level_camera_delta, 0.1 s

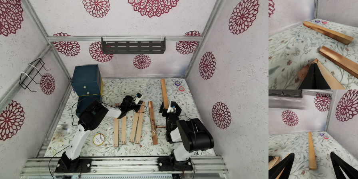R 254 729 464, 16 7 98, 99 -1 -16, 94. L 60 834 550, 71 40 58, 63 0 -77, 0. Camera 872, 0 77 64, 100 0 0

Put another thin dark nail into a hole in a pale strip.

R500500500 L500506500501500500499
